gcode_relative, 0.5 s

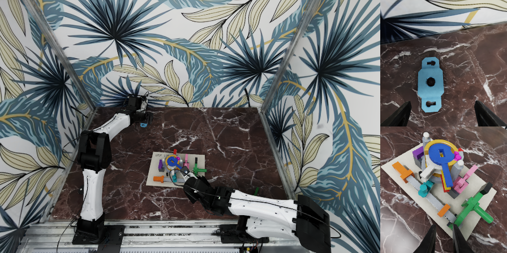R 188 -79 107, 64 35 -69, 61 -78 17, 22. L 596 186 79, 64 -12 -76, -19 -98 0, 79. Camera -113 -65 890, 62 -1 -79, -1 -100 1

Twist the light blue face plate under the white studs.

T1 G91 G1 X0.0 Y0.0 Z0.0 A0.0 B0.0 C0.0 S22.7
T2 G91 G1 X6.4 Y14.1 Z-11.0 A0.3 B0.5 C1.9 S79.9
